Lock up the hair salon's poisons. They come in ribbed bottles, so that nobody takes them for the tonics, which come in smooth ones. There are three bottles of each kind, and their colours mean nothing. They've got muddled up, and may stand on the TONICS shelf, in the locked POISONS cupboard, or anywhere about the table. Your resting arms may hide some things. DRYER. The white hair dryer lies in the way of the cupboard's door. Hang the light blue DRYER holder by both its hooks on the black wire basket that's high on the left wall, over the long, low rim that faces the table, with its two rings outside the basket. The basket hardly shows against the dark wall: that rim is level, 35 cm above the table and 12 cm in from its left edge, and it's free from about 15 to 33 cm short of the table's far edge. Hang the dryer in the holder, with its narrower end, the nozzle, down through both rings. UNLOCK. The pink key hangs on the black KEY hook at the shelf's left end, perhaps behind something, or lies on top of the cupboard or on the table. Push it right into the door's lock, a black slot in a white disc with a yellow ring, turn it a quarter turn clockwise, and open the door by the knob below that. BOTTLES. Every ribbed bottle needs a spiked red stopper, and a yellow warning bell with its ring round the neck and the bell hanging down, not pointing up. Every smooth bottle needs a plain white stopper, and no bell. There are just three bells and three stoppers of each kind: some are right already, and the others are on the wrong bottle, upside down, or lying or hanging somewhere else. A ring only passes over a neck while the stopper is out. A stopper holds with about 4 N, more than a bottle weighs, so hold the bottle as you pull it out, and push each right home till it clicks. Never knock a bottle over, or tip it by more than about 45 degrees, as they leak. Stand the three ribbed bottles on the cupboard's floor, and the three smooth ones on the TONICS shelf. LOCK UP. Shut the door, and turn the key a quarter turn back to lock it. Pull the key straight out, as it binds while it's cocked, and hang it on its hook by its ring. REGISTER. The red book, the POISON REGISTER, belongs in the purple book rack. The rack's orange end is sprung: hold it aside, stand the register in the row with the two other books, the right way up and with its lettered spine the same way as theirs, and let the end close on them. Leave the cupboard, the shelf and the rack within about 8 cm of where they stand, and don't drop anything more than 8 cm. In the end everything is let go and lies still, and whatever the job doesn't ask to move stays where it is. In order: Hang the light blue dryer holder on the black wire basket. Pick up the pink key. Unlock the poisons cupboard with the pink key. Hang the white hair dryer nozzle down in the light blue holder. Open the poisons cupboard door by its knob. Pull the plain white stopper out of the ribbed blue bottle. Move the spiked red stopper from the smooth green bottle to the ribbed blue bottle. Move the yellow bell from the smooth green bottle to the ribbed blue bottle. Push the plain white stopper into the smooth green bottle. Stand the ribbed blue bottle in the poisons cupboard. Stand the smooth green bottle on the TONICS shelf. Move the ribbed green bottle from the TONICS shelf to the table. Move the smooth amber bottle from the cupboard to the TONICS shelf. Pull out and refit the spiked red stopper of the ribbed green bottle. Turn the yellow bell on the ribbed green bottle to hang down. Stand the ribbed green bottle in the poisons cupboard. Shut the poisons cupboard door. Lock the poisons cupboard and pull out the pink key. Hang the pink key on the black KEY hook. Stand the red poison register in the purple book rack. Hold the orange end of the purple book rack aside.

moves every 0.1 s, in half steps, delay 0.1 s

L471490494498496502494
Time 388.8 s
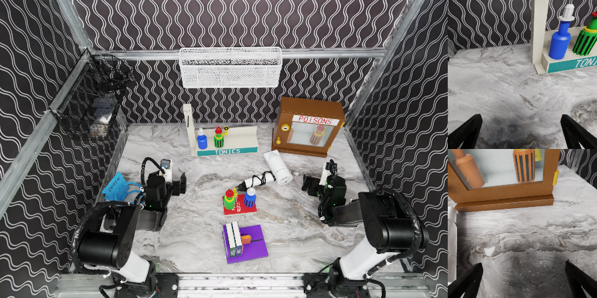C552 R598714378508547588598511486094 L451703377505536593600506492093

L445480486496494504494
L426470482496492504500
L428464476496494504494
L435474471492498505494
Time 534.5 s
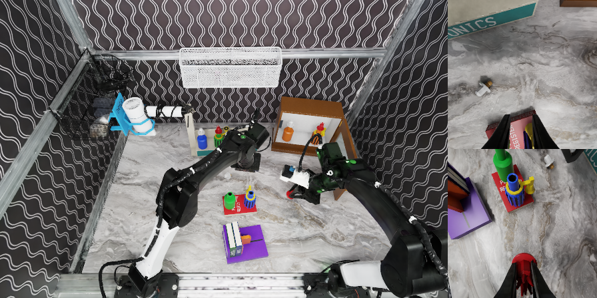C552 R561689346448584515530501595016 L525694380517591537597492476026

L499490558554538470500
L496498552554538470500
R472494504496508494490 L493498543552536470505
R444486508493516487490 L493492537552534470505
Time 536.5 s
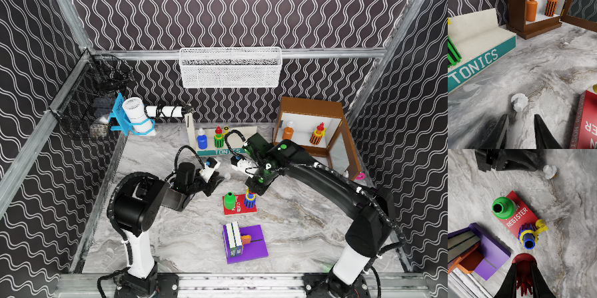C552 R527685349478597513559502580016 L499711378573538557563495422031

R501496508 L492510497517516493500
R500498506 L490512497517516493500
L492512499514514495500
L496510498512510495500
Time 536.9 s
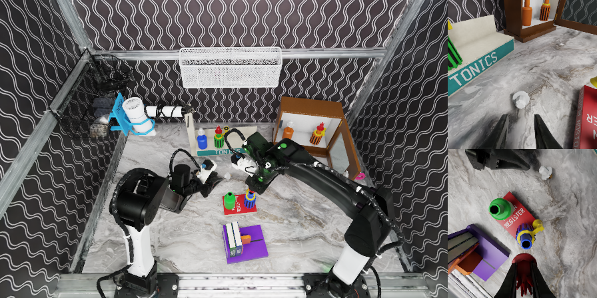C552 R527685350480597515560501580016 L497712378576533555559498419031

L500508500510508497500
L500510498506506498500
L498512500504506498500
L498514498
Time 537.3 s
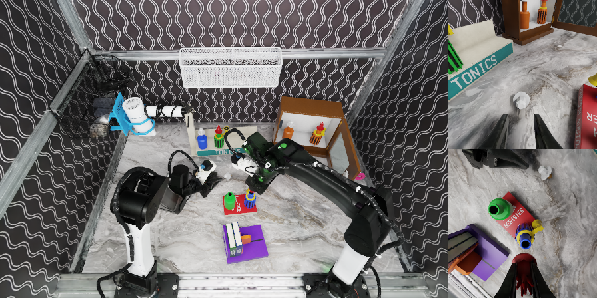C552 R527685350480597515561501580016 L497711378578531555558499418031

L498514500
L498512500
L498504500
hold
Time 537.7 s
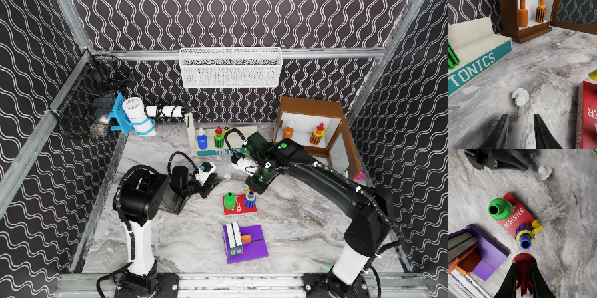C552 R527685350480597515561501580016 L497713377579531553556499417031

hold
hold
hold
hold
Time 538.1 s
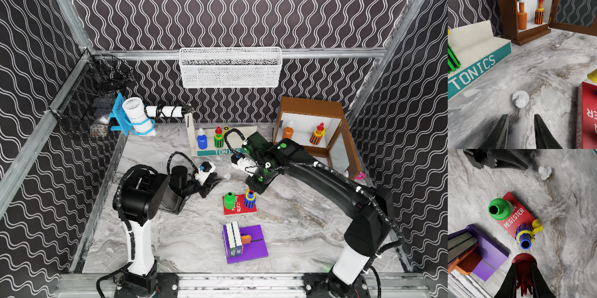C552 R527685350480597515561501580016 L497713378579529553556500417031

R498508502
R498516504
R496520504
R496524504
R498524502
R500528500
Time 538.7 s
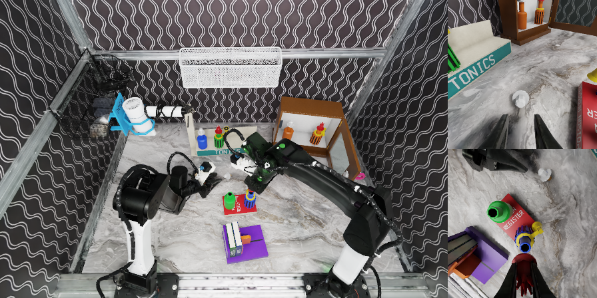C552 R527686351479597515561500580016 L497713378579529553556500417031

R502528500
R502528498
R502522500
R502516500
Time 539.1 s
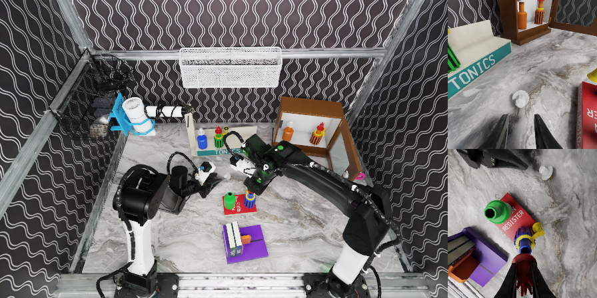C552 R527689351480597515561500580016 L497713378579529553556500417031

R502514500
R504514498
R504514498
R504514498
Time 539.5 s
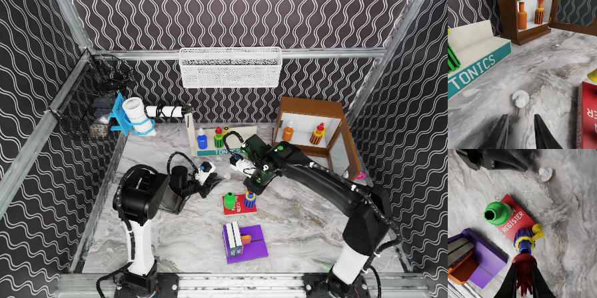C552 R527689351480597515561500580016 L497713377579529553556500417031

R504510498
R502506500
hold
hold
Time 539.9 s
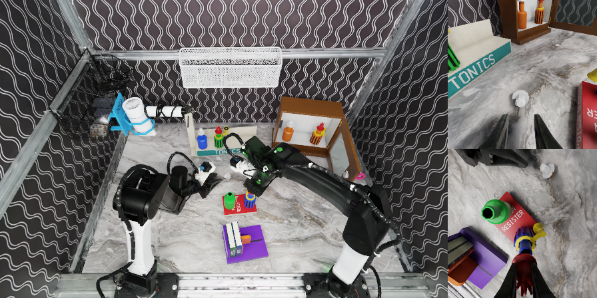C552 R527690351480597515561501580016 L497713377579530553556500417031

hold
R502504500
R502508500
R502510500
R500510500
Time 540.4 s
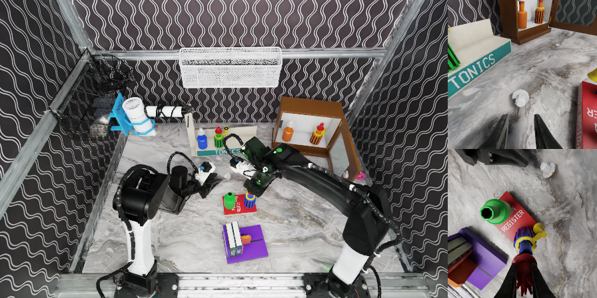C552 R527691351480597515561501580016 L497713377579530553556500417031

R500512500
R500500500
hold
R500498500
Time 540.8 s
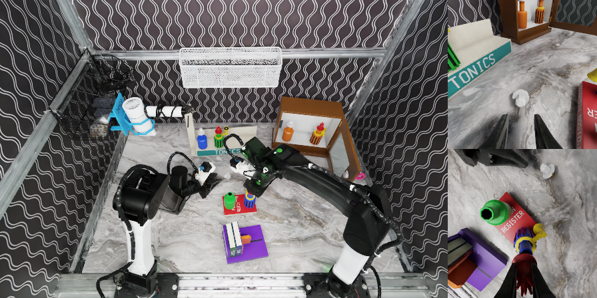C552 R527691351480597515561500580016 L497713377579530553556500417031

R500496500
hold
R502476502500504500490
R504454504500508500490
R502450502500514500490
R504456500500518500490
R507478493498516498490
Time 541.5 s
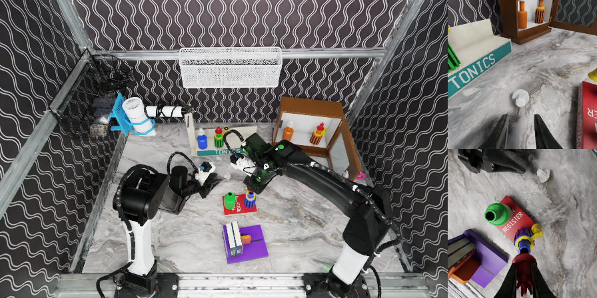C552 R526686352479596517565500576016 L497713377579530553556500417031

R507486493498510498490
R504486496498506498490
R500486498
R498486498
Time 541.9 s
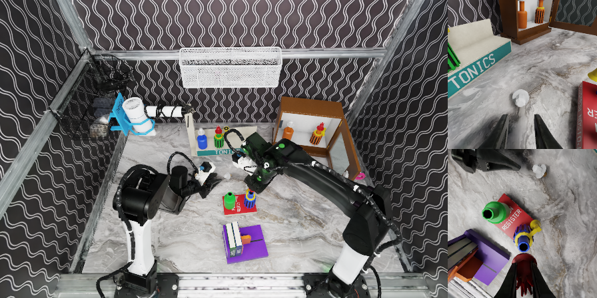C552 R528686351481597516567501574016 L497713377579530553556500417031

R498488500
R498490498
R498494498
hold
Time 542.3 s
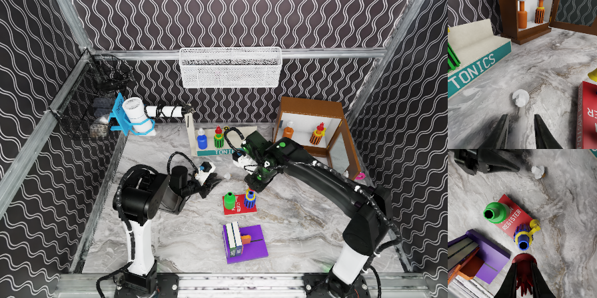C552 R527684351481597516567501574016 L497713377579530553556500417031

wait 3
R498508502
R500514502
R500520502
R500526502
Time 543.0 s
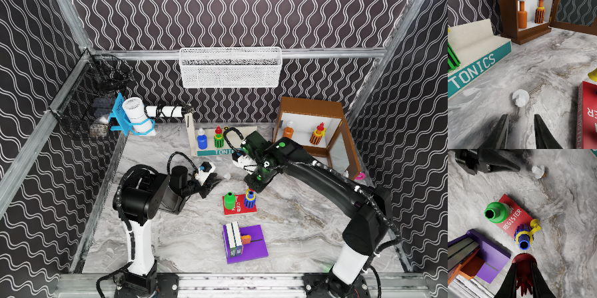C552 R527685351481597516567501574016 L497713377579530553556500417031

R500524500
R500522500
R500524500
R502526500
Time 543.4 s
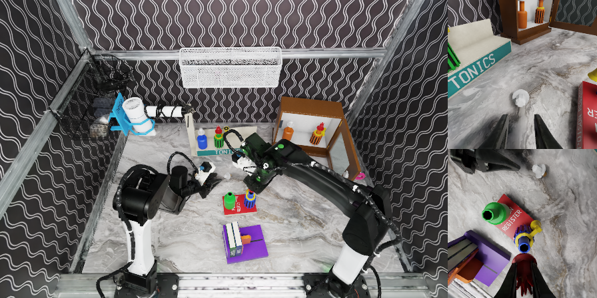C552 R527688351482597516567501574016 L497713377579530553556500417031

R502520500
R500512500
R500508500
R502510500
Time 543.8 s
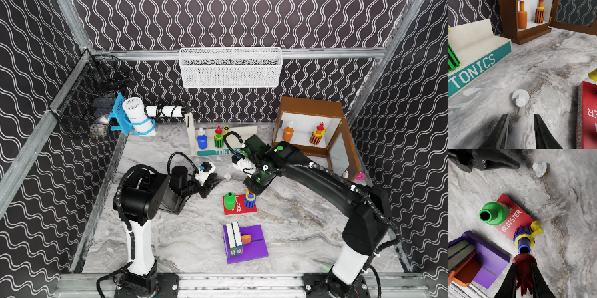C552 R527689351481597516567501574016 L497713377579530553556500417031

R502510500
R502510498
R502506498
hold
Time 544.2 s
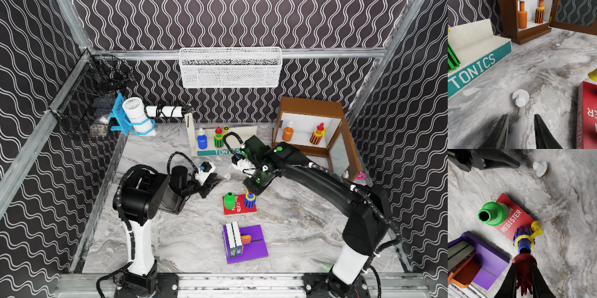C552 R527690351482597515567501574016 L497713377579530553556500417031

hold
hold
R502504500
R502508500
